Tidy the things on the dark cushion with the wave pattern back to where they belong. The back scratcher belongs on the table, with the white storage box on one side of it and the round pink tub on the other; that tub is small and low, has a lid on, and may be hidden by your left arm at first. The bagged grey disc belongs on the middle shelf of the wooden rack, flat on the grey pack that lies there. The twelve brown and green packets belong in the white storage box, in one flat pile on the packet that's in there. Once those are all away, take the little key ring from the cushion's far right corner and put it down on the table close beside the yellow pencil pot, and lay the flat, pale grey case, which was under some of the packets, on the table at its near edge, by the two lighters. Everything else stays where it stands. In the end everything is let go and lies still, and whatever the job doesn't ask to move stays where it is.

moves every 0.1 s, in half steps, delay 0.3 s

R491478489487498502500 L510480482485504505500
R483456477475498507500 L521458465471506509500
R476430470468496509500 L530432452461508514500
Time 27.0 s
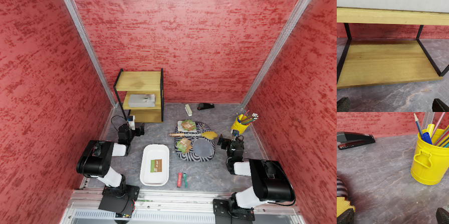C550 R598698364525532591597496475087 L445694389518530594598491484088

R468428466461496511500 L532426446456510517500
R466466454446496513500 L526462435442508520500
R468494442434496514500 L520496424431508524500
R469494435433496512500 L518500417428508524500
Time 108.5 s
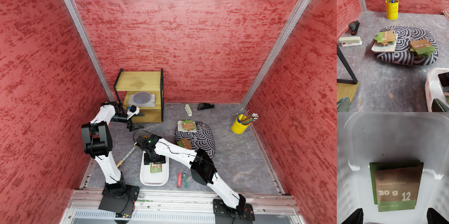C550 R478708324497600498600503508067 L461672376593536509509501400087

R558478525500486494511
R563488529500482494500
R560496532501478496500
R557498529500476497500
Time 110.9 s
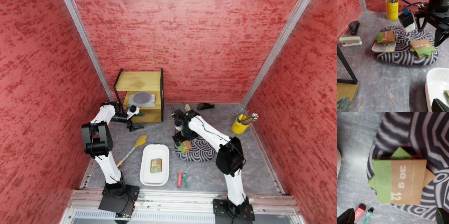C550 R524694350501600499589500545086 L461672376593536509509501400087

R497502503
R496502502
R496500502
R496500502
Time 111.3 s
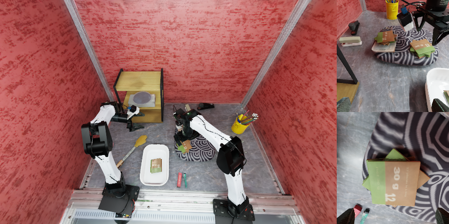C550 R525694351501600499589500546086 L461672376593536509509501400087

R496500502
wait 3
R495518503503502500500
R493530505505504497500
R495540503505506497500
R496528504505508497500
R493522505504506498500
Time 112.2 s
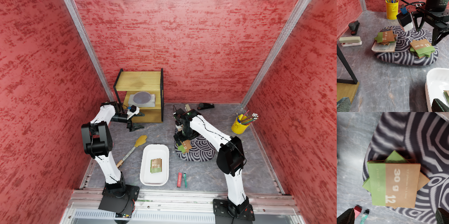C550 R525695352500600500589500547086 L461672376593536509509501400087

R495518506506504500500
R497522503
R499524499
R496520502
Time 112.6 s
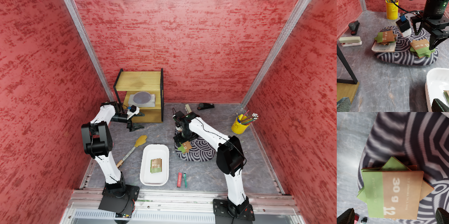C550 R525700352501600502589498545086 L461672376593536509509501400087

R496520502
R497518500
R499514499
R499510499
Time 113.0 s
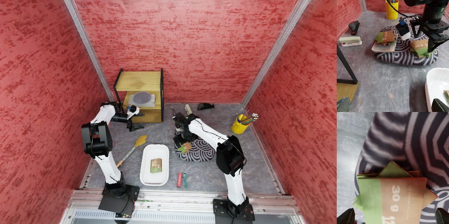C550 R525703352501600502589498545086 L461672376593536509509501400087

R499506499
R498506496
R498506496
R500506494
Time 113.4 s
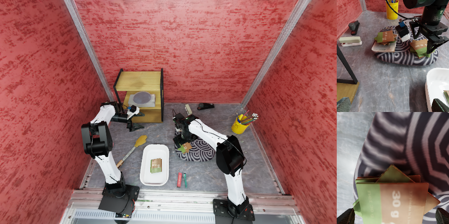C550 R525704353501600503589498545086 L461672376593536509509501400087

R500506497
R500504497
hold
hold
R500504500
